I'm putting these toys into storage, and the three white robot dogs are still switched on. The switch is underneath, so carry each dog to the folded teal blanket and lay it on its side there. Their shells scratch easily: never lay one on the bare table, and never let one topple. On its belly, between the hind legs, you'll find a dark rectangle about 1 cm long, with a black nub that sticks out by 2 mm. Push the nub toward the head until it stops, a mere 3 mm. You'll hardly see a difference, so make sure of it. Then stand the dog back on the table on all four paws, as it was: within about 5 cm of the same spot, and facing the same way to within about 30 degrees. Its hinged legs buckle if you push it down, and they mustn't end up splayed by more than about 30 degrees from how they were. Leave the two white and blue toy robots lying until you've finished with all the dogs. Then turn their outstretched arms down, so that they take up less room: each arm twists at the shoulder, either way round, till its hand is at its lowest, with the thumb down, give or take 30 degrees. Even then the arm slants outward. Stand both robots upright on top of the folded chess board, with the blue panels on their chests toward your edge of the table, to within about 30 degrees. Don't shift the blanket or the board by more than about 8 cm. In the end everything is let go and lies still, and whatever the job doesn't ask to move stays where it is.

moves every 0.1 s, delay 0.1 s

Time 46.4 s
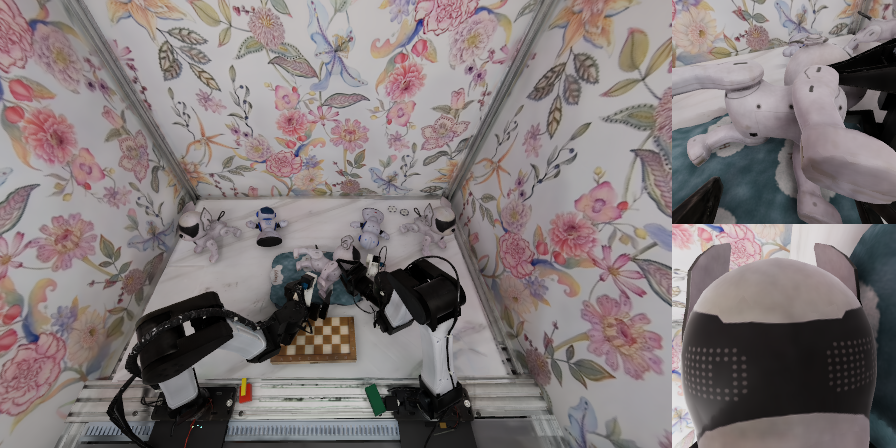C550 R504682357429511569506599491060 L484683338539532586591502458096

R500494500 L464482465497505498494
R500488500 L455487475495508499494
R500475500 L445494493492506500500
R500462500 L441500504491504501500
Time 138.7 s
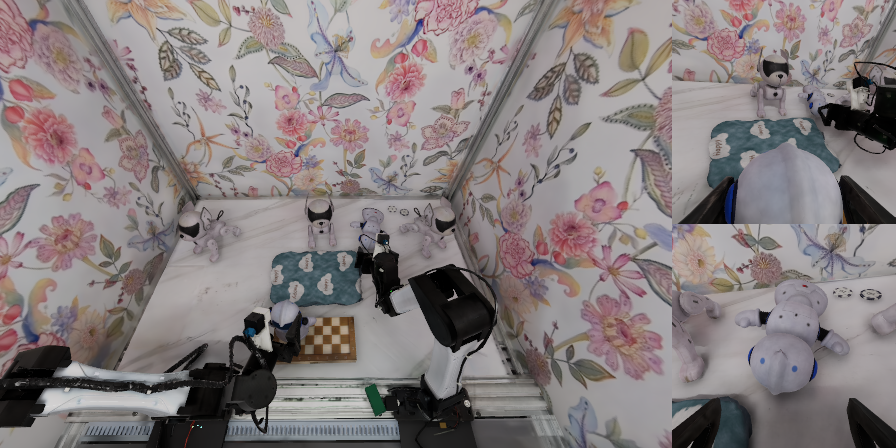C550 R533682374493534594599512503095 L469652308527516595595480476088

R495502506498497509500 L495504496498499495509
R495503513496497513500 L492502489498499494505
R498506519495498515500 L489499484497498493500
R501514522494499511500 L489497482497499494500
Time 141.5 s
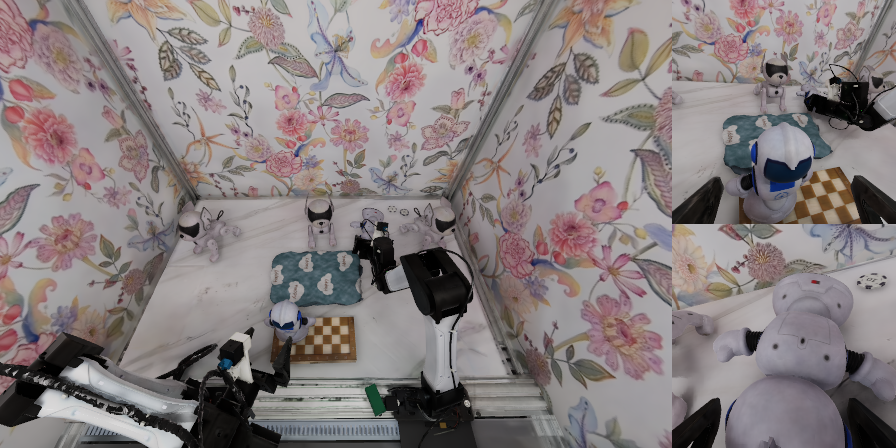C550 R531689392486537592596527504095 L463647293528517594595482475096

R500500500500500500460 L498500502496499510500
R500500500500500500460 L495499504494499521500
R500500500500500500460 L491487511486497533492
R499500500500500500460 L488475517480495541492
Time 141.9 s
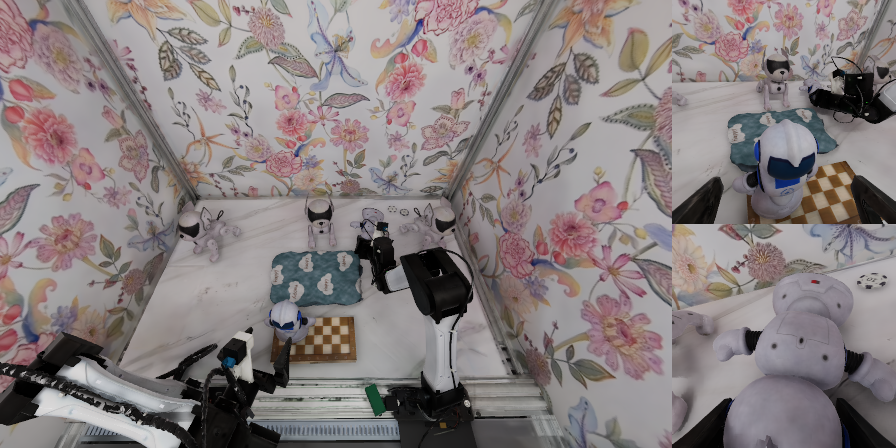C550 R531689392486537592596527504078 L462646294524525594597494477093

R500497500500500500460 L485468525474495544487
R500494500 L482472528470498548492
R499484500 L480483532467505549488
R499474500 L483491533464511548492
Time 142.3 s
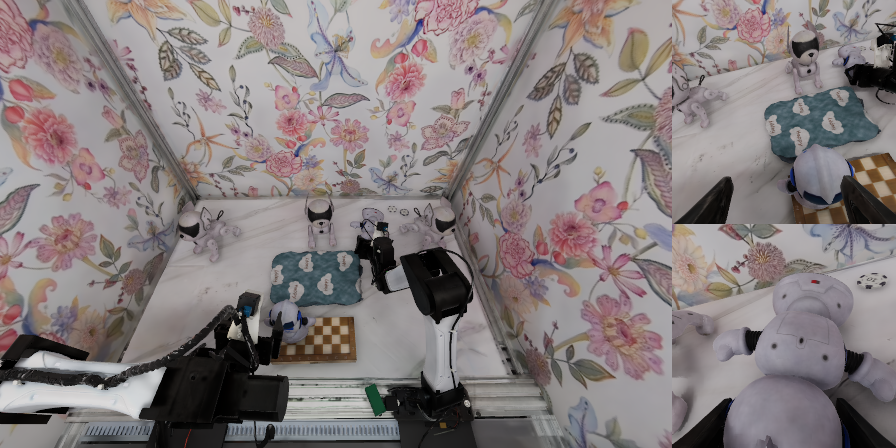C550 R531689392486538592596527504078 L457633305499553585596524486077

R499459496502498498490 L486500535461521544487
R498446494505497497490 L491502537459528539491
R497433486513493494490 L494504542460539530489
R496421480522490492490 L498504546462547523493
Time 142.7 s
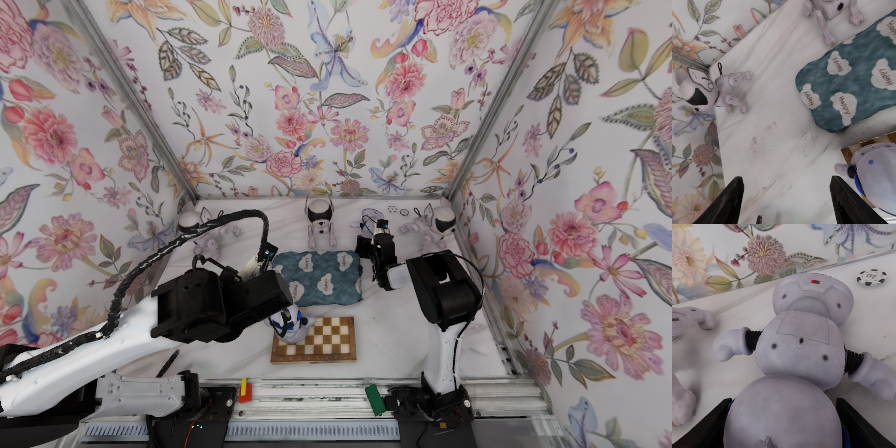C550 R531684389484543589597525505078 L448631320480577560578550463062

R493417472530486488490 L499503551469555514494
R489414469536483485490 L502500557476561506500
R480412467543480480490 L501498560487558499500
R472410466548478477490 L501495563496553494500
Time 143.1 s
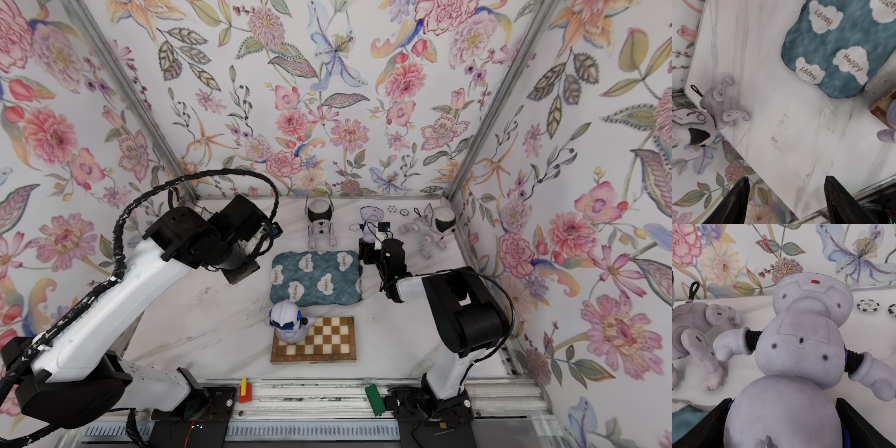C550 R531674378478535591597513519078 L441632334486590540553541426057

R460411468552477472490 L503493553502534491500
R453412468555475470490 L504491544506517490500
R447419471556476468490 L509491530507508491500
R446425473556477467490 L512490521507505492500
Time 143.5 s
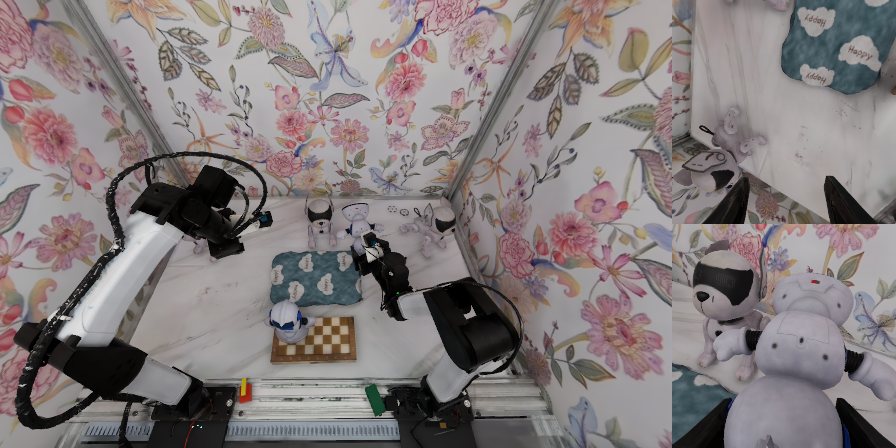C550 R518663368457513590586473544078 L435633347499593537533535412057

R443437477554479465490 L511490518507504493500
R440453480552481464490 L510491517506503493500
R438464487550483464490 L509491517506502493500
R437467491550484465490 L509491516506502494500
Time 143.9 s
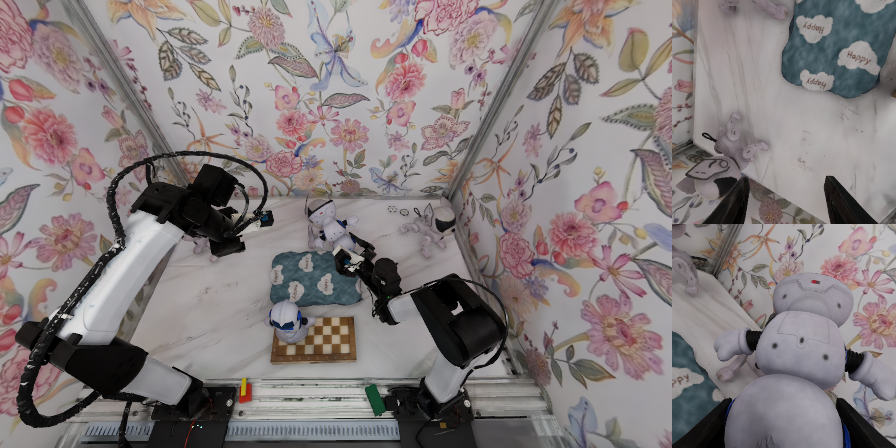C550 R499659362438501578555430545078 L436632348502593538531535412057

R438469494550485468490 L508492514505501495500
R439472497550486469490 L506495510504501496500
R439478500550487471490 L503498506
R440483502549487472490 L501500502
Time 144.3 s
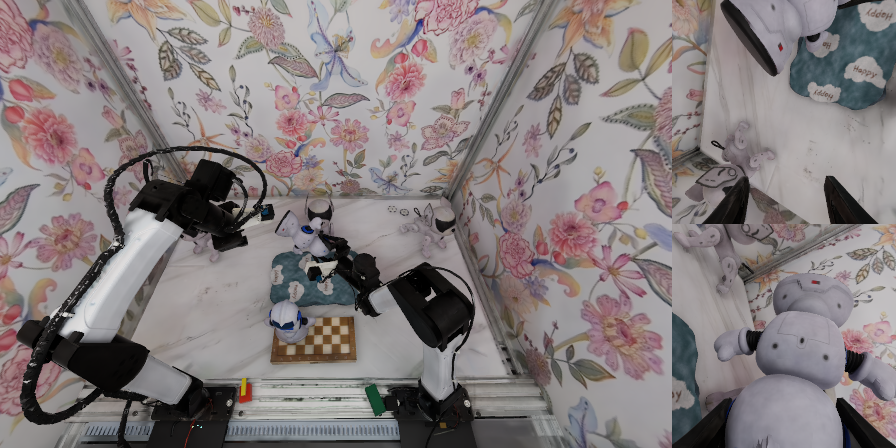C550 R479660362424498565520404520078 L438630351507590542532538413057

R440487503549488475490
R440489502548489477490 L499502498
R441488499545489482490 L499502498
R443487496542489486490 L499502498
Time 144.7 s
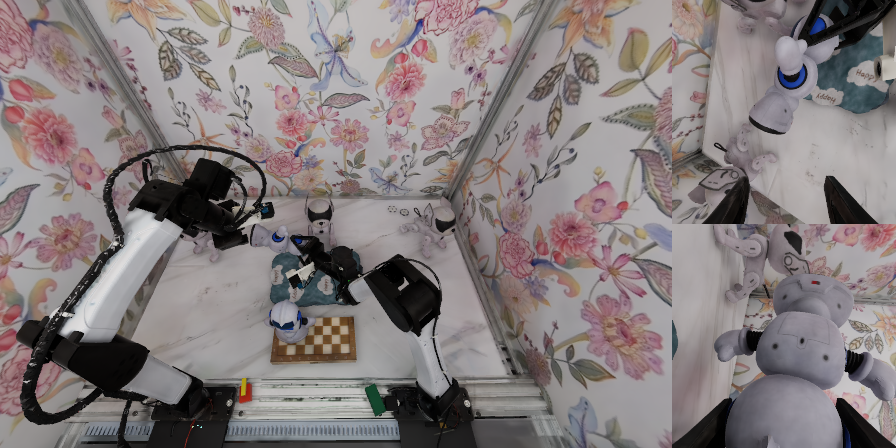C550 R461665365414497552493402483078 L439630352507590543532538413057

R456483495531491494490 L499502498
R468480496520494500490 L499502498
R483476497513497503490 L499501498
R492474498510499505490 L499501498
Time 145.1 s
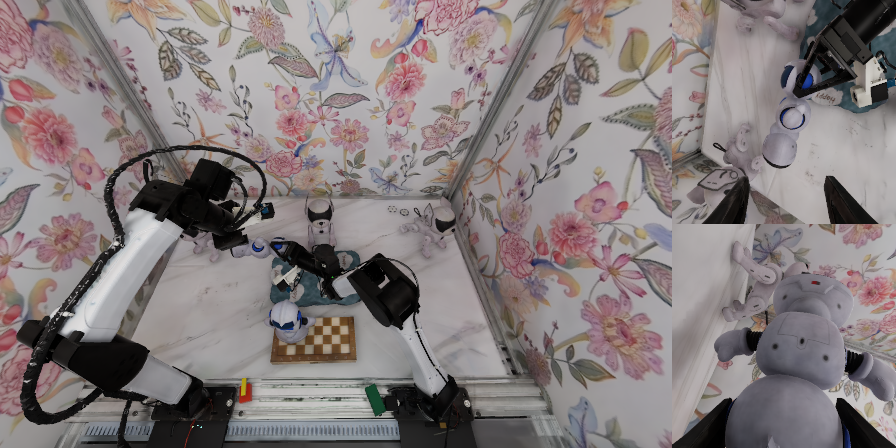C550 R449669364410497543487407465078 L438631352507590542532538413057

R496472498509499505490
R497473498509499506490
R497472498509499506490
R497472498509500506490 L499498499
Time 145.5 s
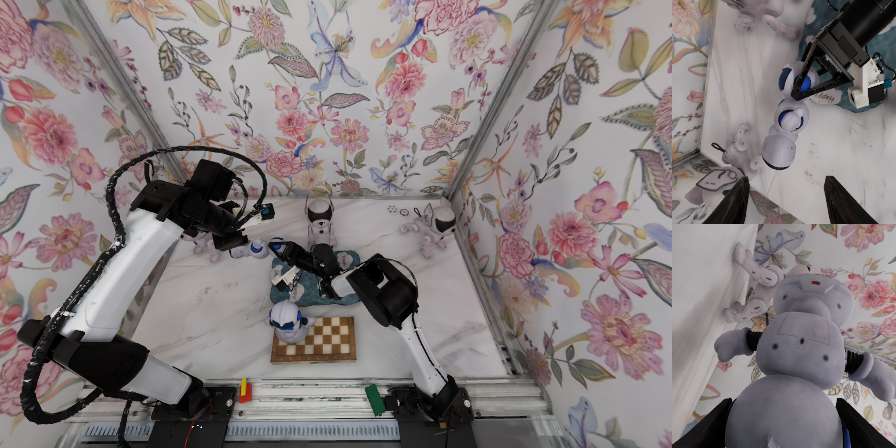C550 R449669364410497543486407465078 L438631352507591542532538413057

R497473498508500506490
R498476498507500506490
R498480497506499505490
R499485498504500503490
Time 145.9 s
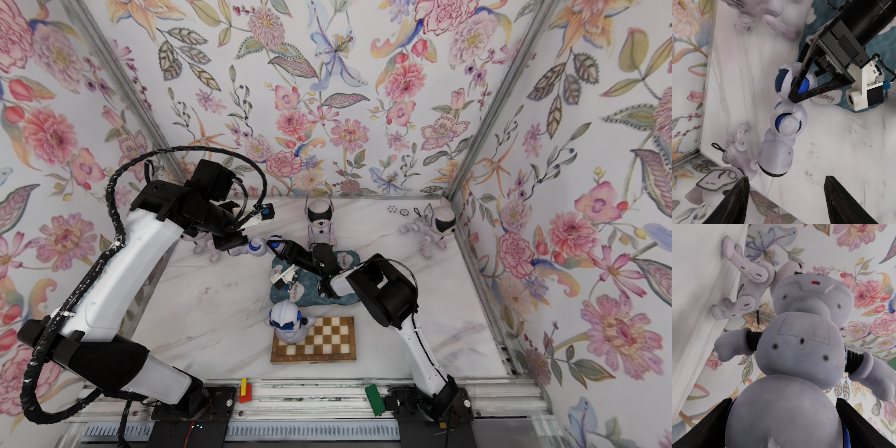C550 R448665364410492542489409460078 L438631352507591542532538413057

R500491499
R501496500
R501497500
R501497500
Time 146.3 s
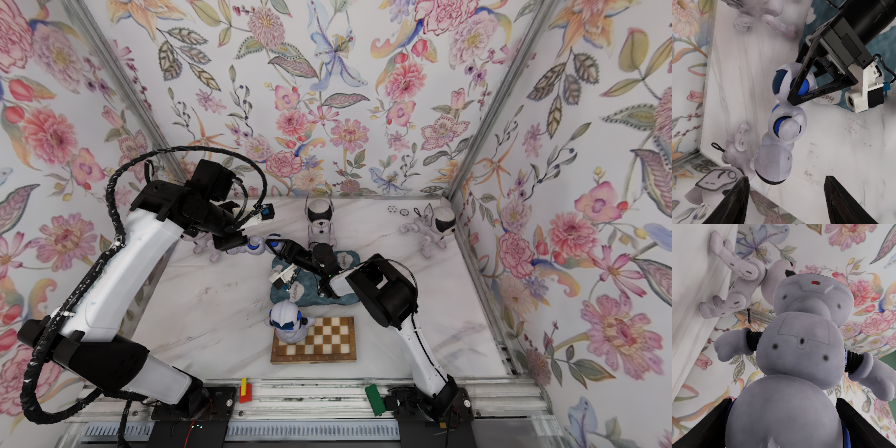C550 R448663363410489541491410458078 L438631351507591542532538413057

R501497500
R501497500
R501497500
R501497500
R501497500
R501498500
hold
R501502500
R501504501
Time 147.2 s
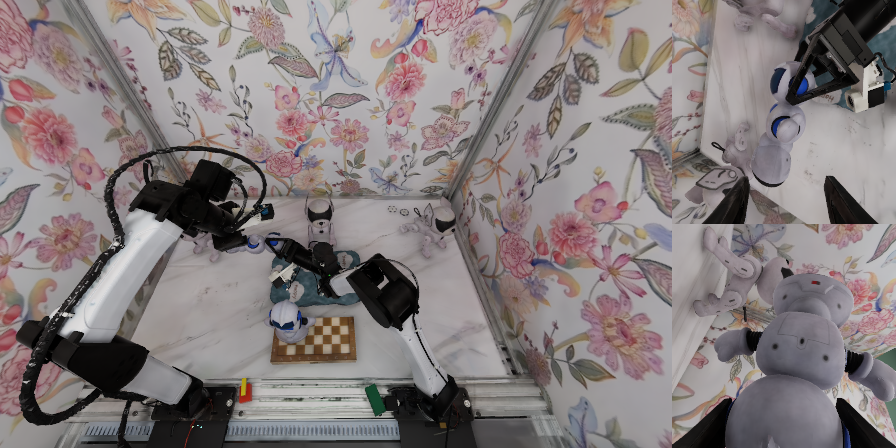C550 R448661363410488541492410457078 L438631351507591542532538413057

R501505500
R500504500
R500504500
R500503500
R500502500
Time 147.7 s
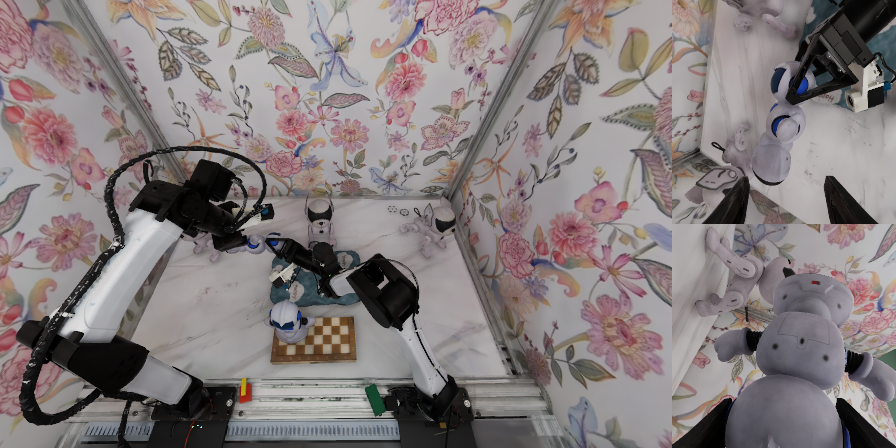C550 R448662364410489542491410458078 L438631351507591542532538413057

hold
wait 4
L502504502500503501500
L502507503500507502500
L503515507501509502500
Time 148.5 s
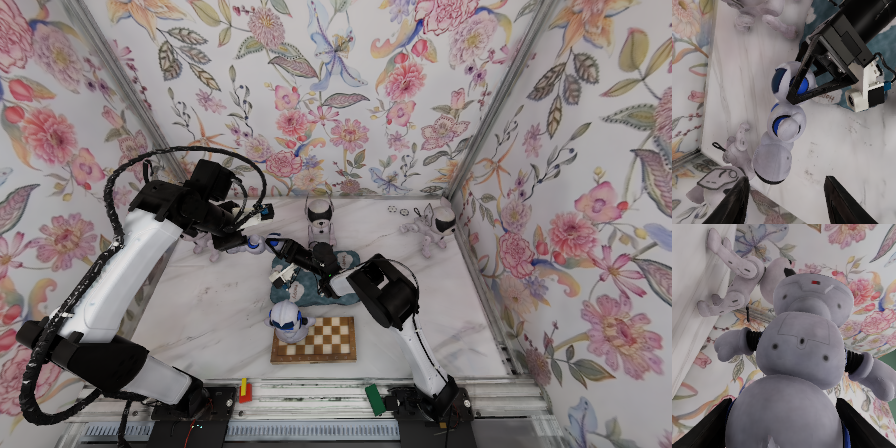C550 R448662364410489542491410458078 L438631351507590542531538413057

L504523511501510502500
L506532514500507501500
L508533518501505499500
L509531519501502498495
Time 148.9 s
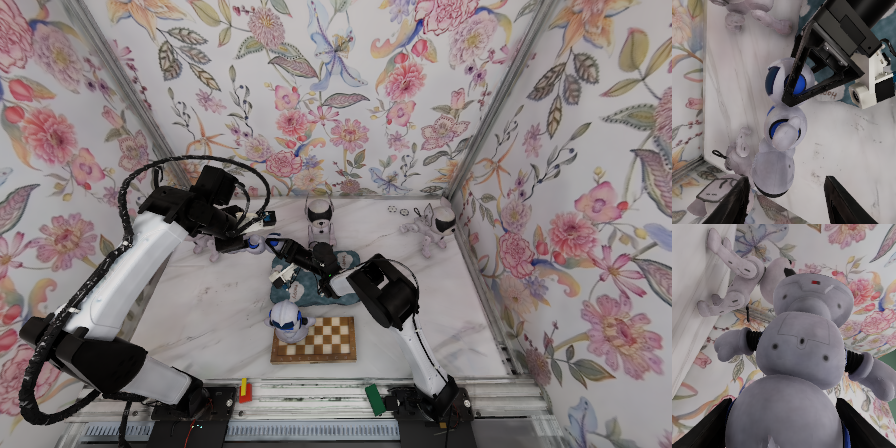C550 R448662364410489542491410458078 L438638354507591541523539411057

L509530520501501498495
L509524517501501498494
L508523514
L506520510
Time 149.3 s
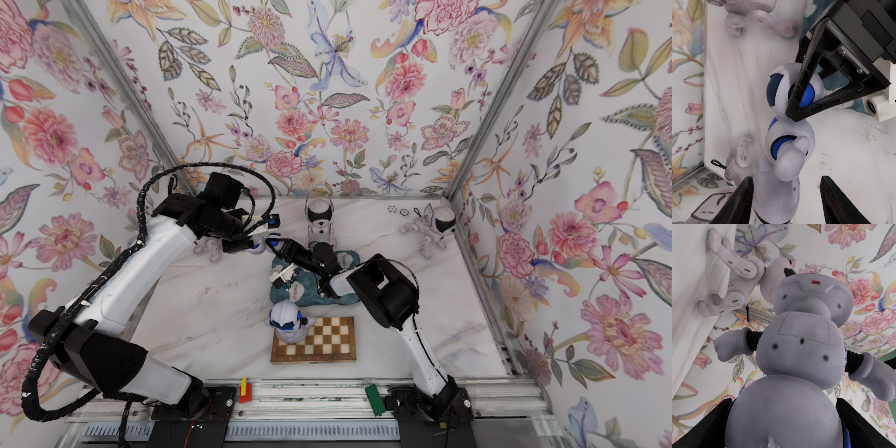C550 R448662364410489542491410458078 L439642357508590544523541412050

L505518507
L505517505497501499500
L504517504497501499500
L504517503496501499500
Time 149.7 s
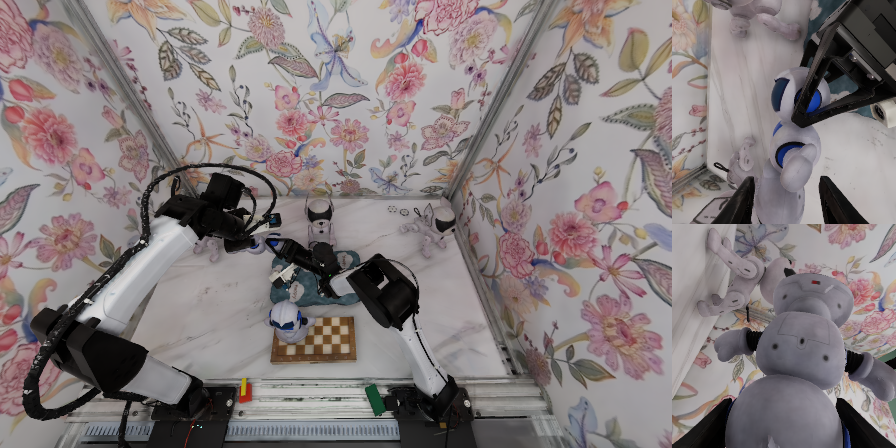C550 R448662364410489542491410458078 L440643359508589545524542412049

L503515502496501500500
L503508501
L501503500
hold
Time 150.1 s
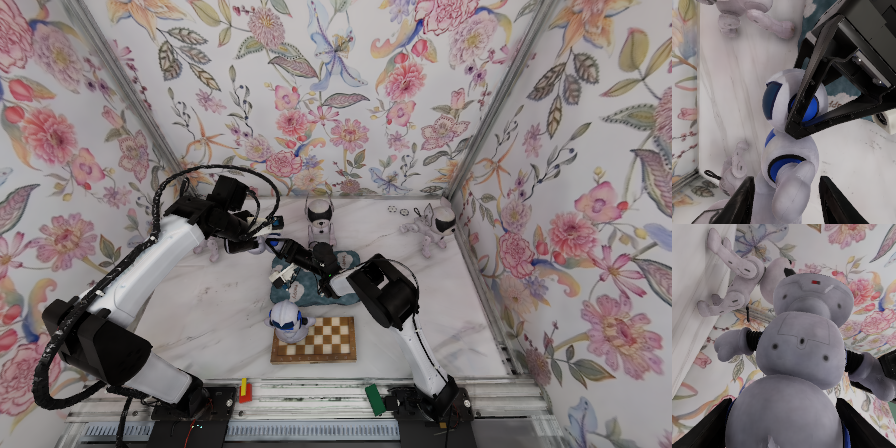C550 R448662364410489542491410458078 L440647359509591542523539411049

hold
hold
hold
L499499499500499500482
L499499499499498501482
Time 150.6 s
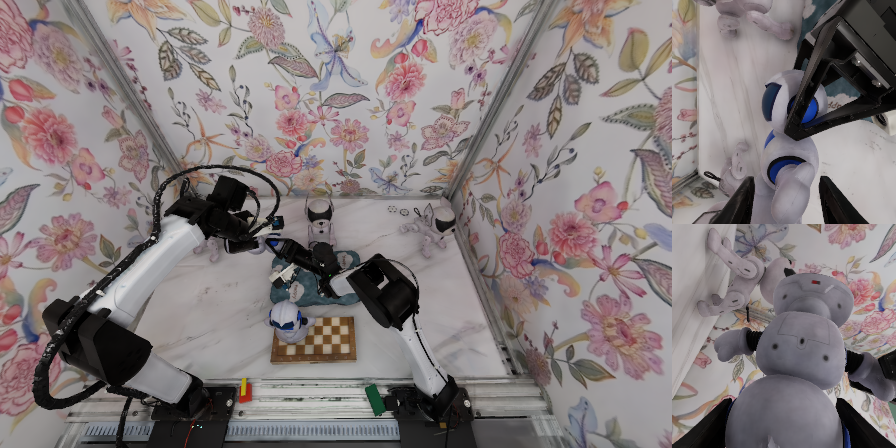C550 R448662364410489542491410458078 L440647359509591542523539411040

L499499499498495500474
L499498500498491499483
L499497502497475491488
L499497503495461484489
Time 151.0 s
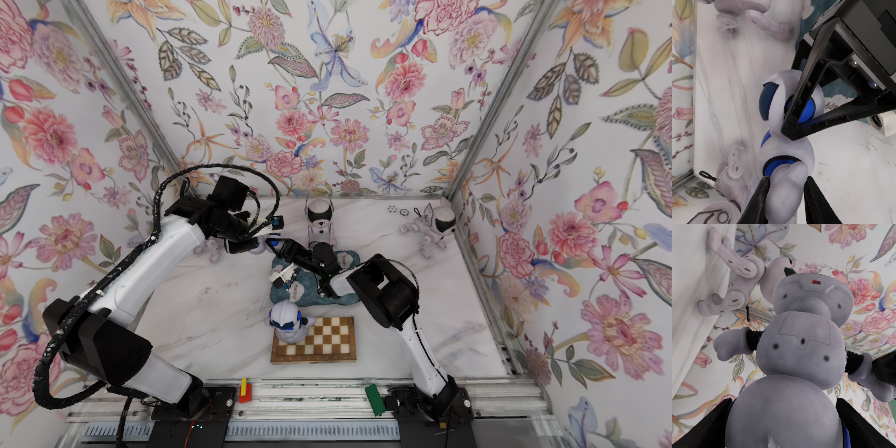C550 R448662364410489542491410458078 L441648359509591540530536412026

L497497504493444476489
L496497505491432470490
L495497505491427468490
L494498505490425467490
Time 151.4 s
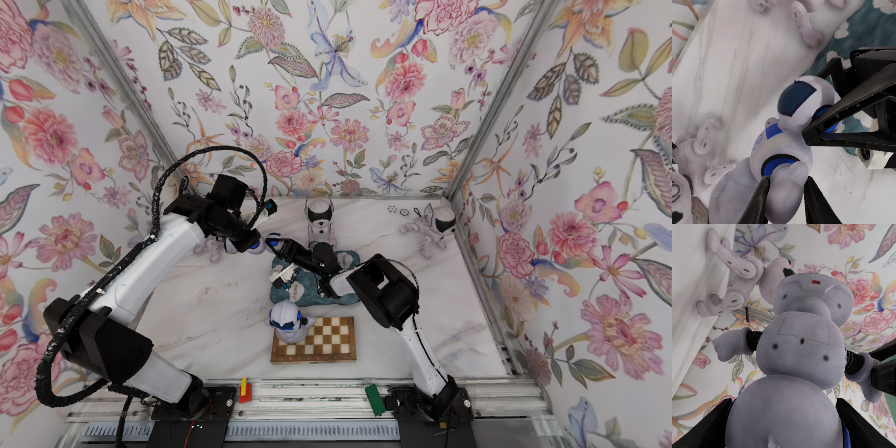C550 R448662363410489542491410458078 L440647360509591540573521434026

L493499503490426467490
L493500502490427467490
L494501501490427468490
L494502499490427468490
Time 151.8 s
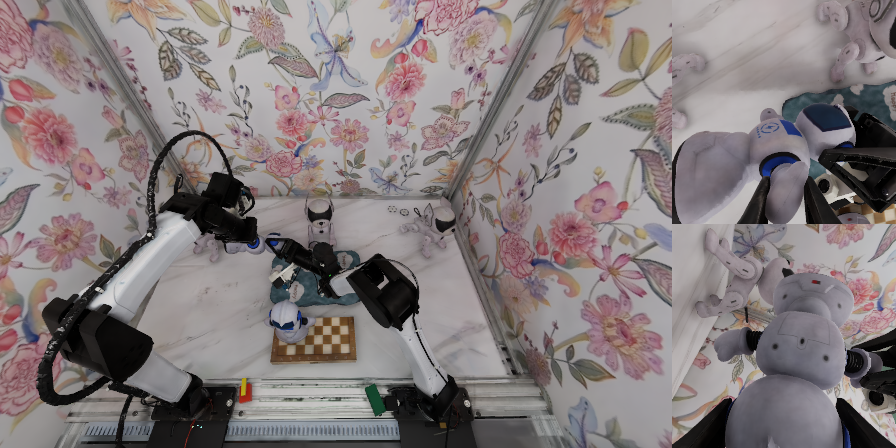C550 R448662363410489542492409458078 L438647360512591539599485505026

L494502498490427468490
L493503497491426469490
L493503495491426469490
L494503493491426469490
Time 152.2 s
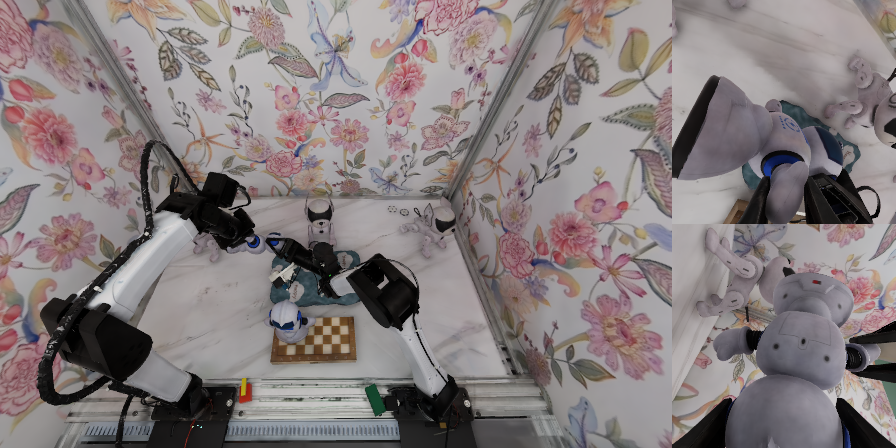C550 R448662364410490542492409459078 L436648360513591539564462567026

L496502492492430470490
L497501491493434472490
L499500492495453480490
L500500493497472489490
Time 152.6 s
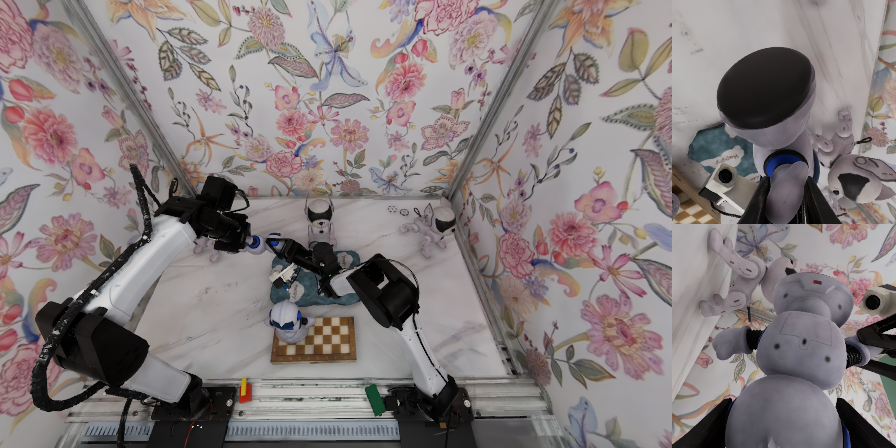C550 R448663364410490542490410458078 L435649359513591540502460592026

L500499494499485495490
L500498495500492498490
L500498496500496500490
L500497496
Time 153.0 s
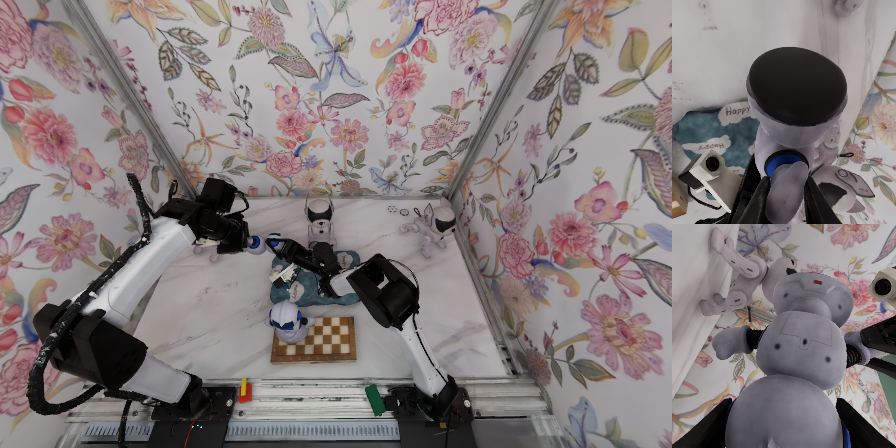C550 R448663364410490542490410458078 L435649358513591540489461592026

L500497496
L500497496
L500497496
L500497496
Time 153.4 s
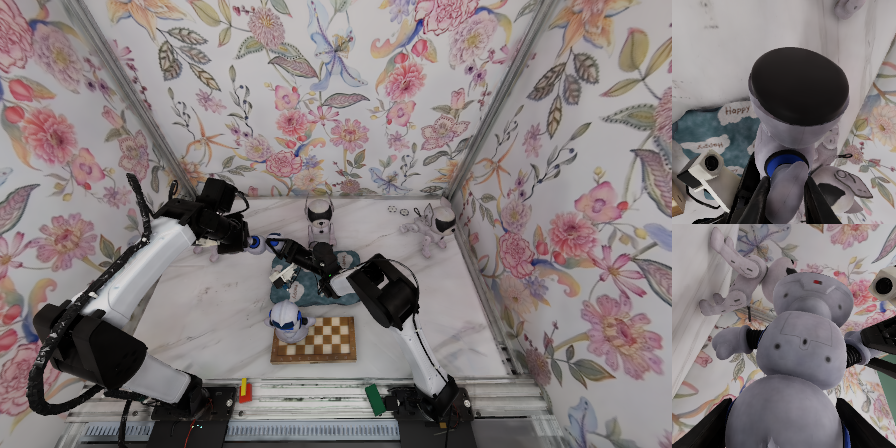C550 R448663364410490542490410457078 L435649358513591540488461591026

L500498497
L500500497
L500500498
hold
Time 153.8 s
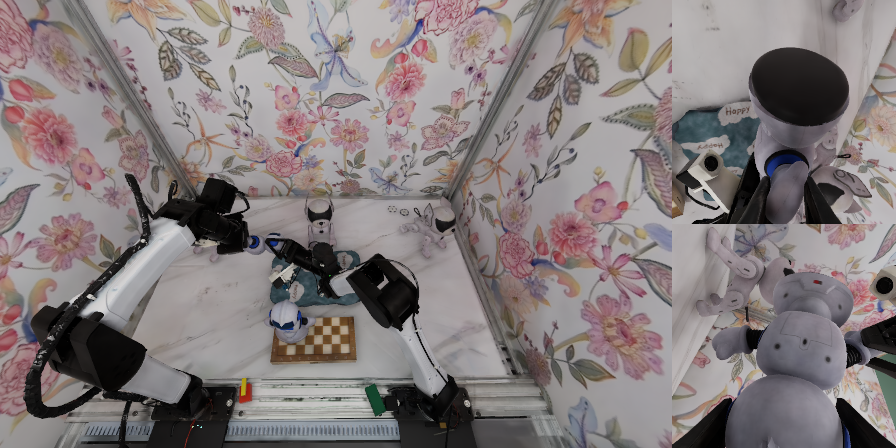C550 R448662363410489542491410457078 L435648358511591541488460591026

hold
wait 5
L500500499500500499514
L500500499500500499506
hold
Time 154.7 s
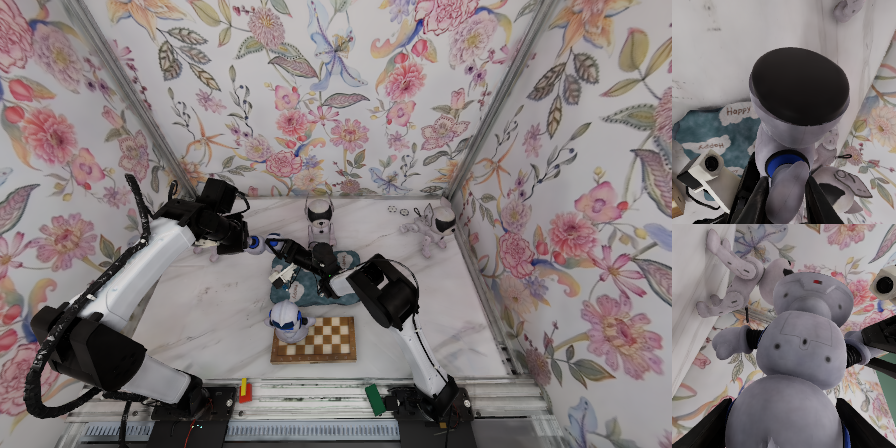C550 R448662363410489542491410458078 L435649357512591540488462592035

hold
L500500502
L500500502
L500500503
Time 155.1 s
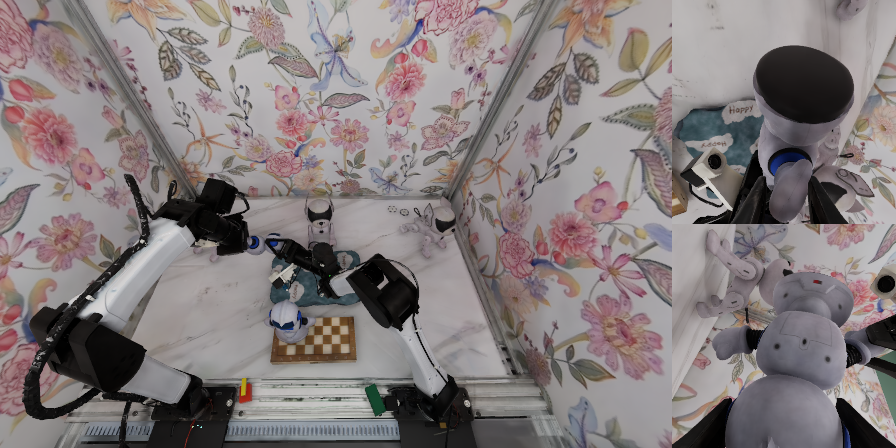C550 R448662363410489541492410458078 L435648357512591540488461591031

L500500502501500500523
L500500502501500500523
L499492499501500500514
L498484495
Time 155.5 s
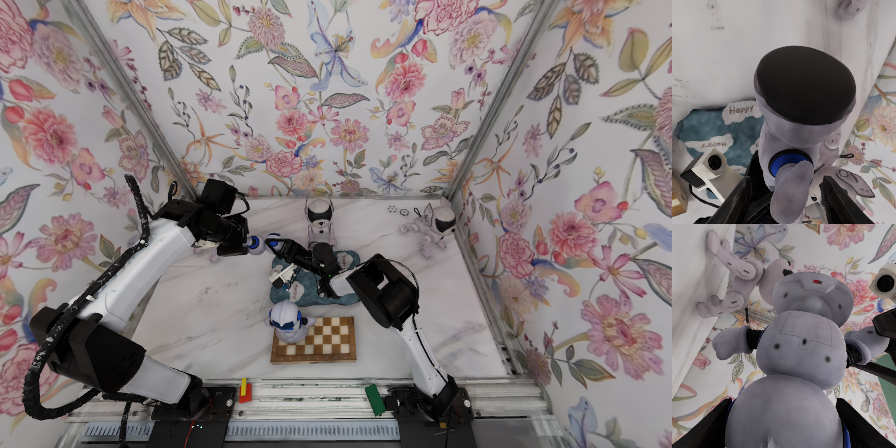C550 R448662363410489541492410458078 L435649357512591540488462592054

L500469487501505500500
L502455481501509499500
R501501501499500501490 L510452473501524496500
R501501500498499501490 L517458466499537493500
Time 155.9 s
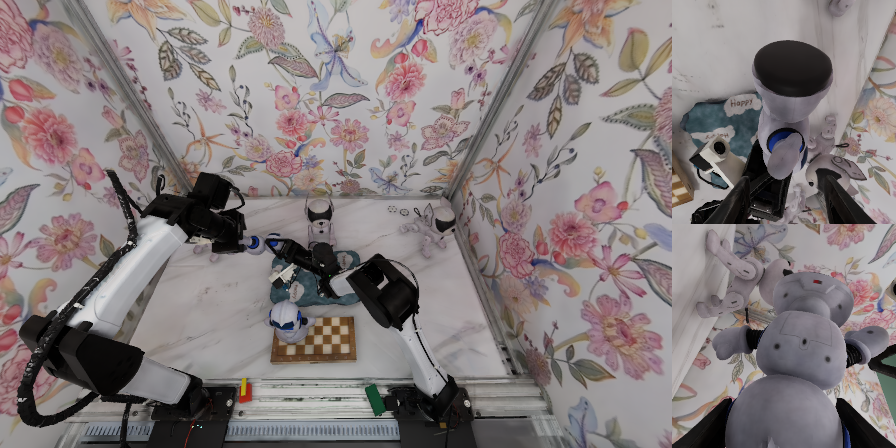C550 R448662363410489541492410458078 L436640355515590541492459591055

R502501499489497503490 L524474463500550489500
R503501497482496504490 L528485465502558485500
R508501493467493504490 L528493468508558481500
R513500489454491504490 L530494470513556477500
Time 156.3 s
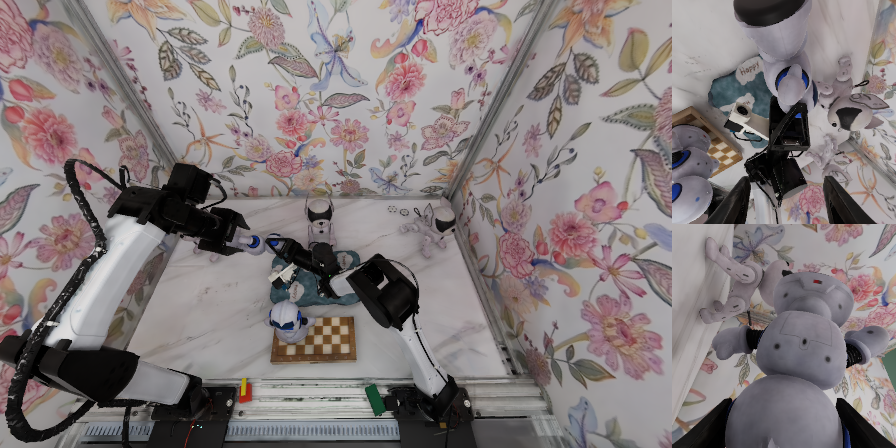C550 R448663363409492541494406468078 L442631346541586531527456586055

R518494487446492505490 L528497472516549475500
R520489487442493505490 L526495477519542474500
R521493484439495504490 L517497487514527479500
R520501481437495502490 L510498495509514485500
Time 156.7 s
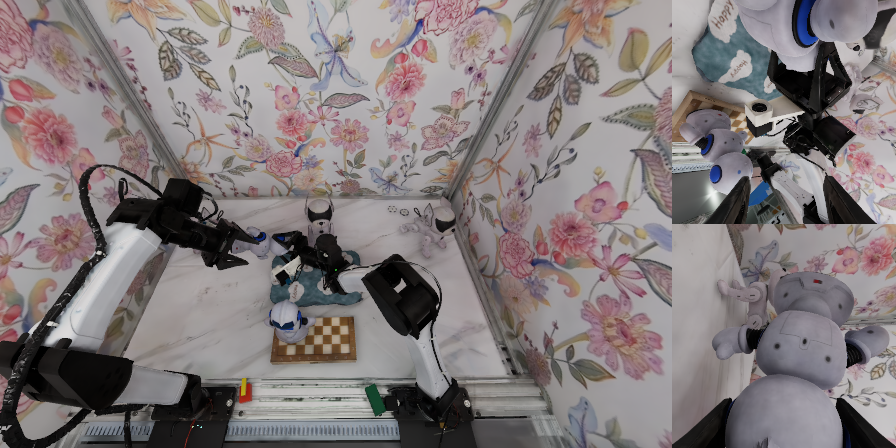C550 R453659361408506538499401514078 L448633336568572514549441564055

R520507476434496501490 L505495501506506491500
R520510473433497501490 L503494502504503494500
R521508471433499501490 L502493503504502495500
R521502471433501501490 L501494503503501496500
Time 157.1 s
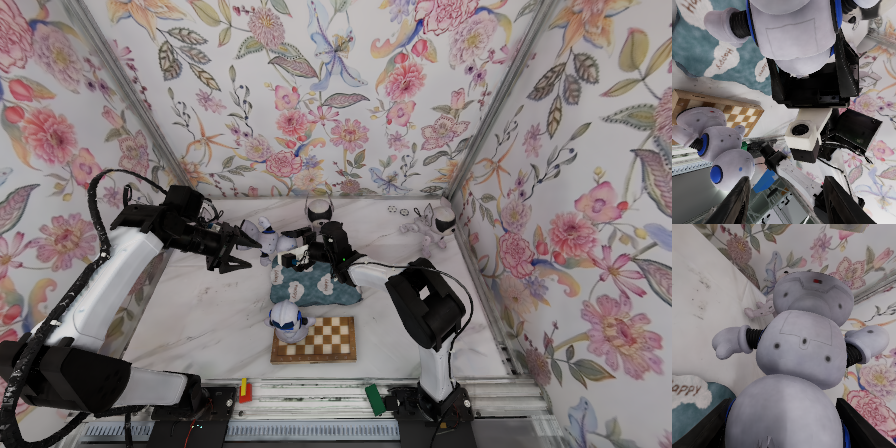C550 R461657357408526529503431572078 L450634335575566511549434557055

R520495471434503501490 L500495502502501497500
R519488471435504502490 L500496502502501497500
R519484469436505503490 L500496501
R519483467436506503490 L501497501
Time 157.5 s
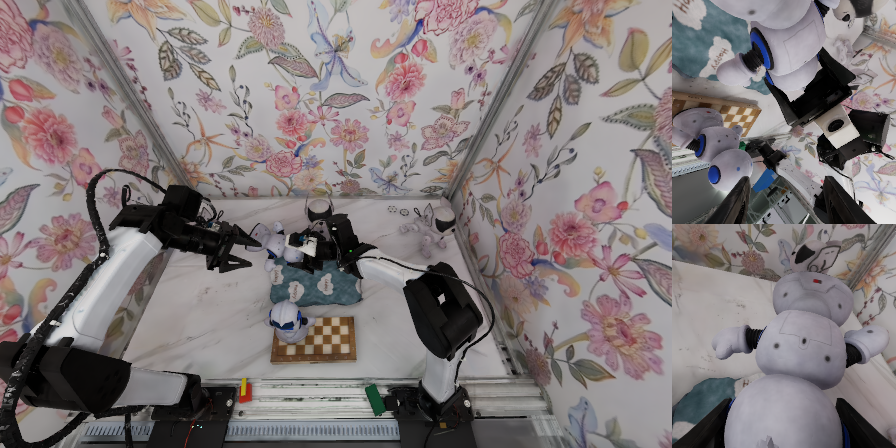C550 R466656354410539519511478597078 L450633336576564512548433556055

R519483466436507502490
R518483465435508502490
R517481463436508501490
R517479462436508501490
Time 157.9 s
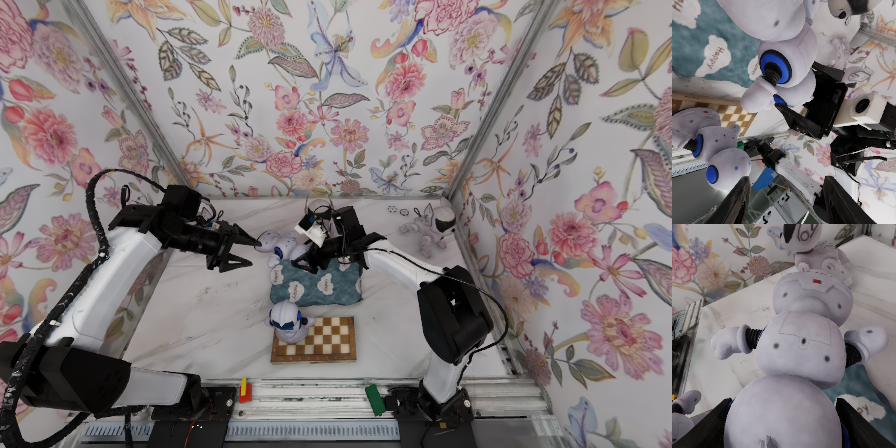C550 R473654350412548505528541587078 L450632336577563512548432555055

R516477462441507501490
R515476463445506501490
R512478467460502502490
R510480472474498503490
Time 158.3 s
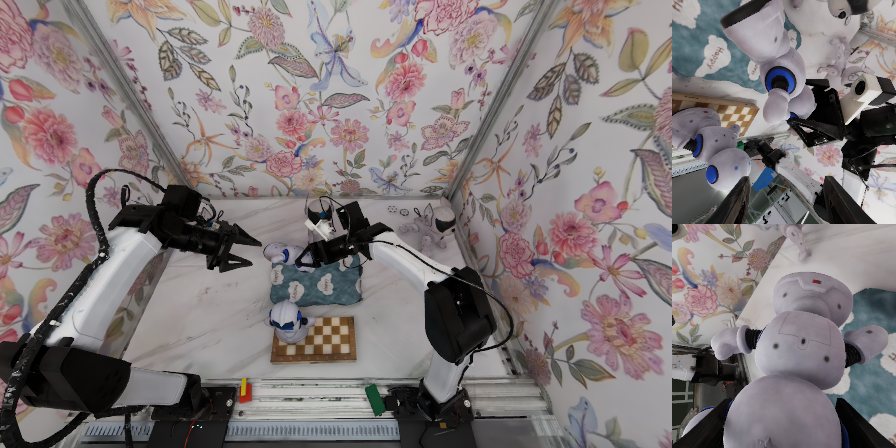C550 R478652345414551493540575552078 L450632336577563512548432555055

R506482477485496504490
R503482481491495505490
R501481484494494507490
R500480486496494507490
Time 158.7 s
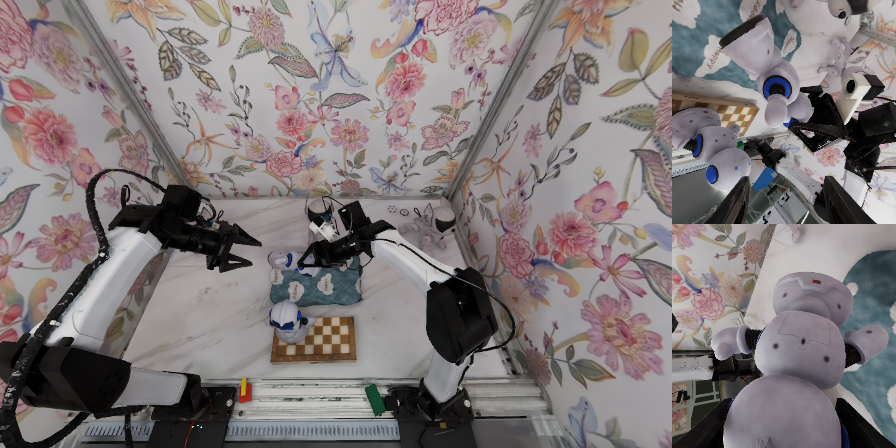C550 R479653343415552490543579544078 L450632336577563512548432555055

R500480487496494507490
R500480487496494507490
R499482488497494507490
R499486489498495506490
